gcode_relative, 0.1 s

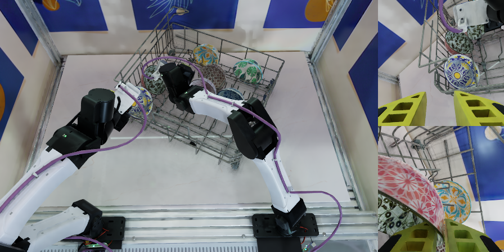R 537 10 159, 93 -10 -36, 29 -39 87, 5. L 305 195 294, 89 -9 -46, -35 -76 -54, 24. Camera -179 -4 938, 52 0 -86, -2 -100 -1

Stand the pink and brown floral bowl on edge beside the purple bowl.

T1 G91 G1 X0.4 Y-0.5 Z-0.2 A0.0 B0.2 C-0.1 S0.0
T2 G91 G1 X0.0 Y0.0 Z0.0 A0.0 B0.0 C0.0 S24.0
